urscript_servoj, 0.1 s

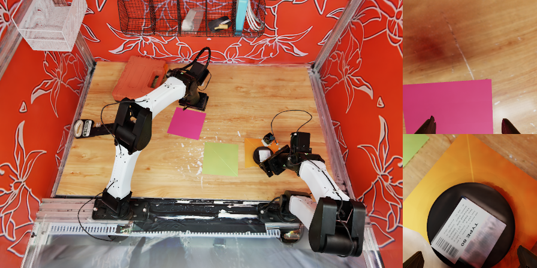R joints -5 58 20 -30 -18 -37, 203 -266 31, 39 29 -87, 59 -81 -1, 86. L joints -34 127 108 -53 -3 -15, 428 38 86, 29 -13 -95, -29 -95 5, 64. Camera -180 11 937, 48 0 -88, 1 -100 1
servoj([-0.0859, 1.0092, 0.3414, -0.5286, -0.3218, -0.6487]) # right
rq_move(2) # right
servoj([-0.5856, 2.2169, 1.8833, -0.9216, -0.0543, -0.2596]) # left
rq_move(67) # left

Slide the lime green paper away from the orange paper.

servoj([-0.0406, 0.9138, 0.4725, -0.7314, -0.3173, -0.6288]) # right
rq_move(0) # right
servoj([-0.4758, 2.0038, 1.6805, -0.8471, 0.0200, 0.0055]) # left
rq_move(39) # left
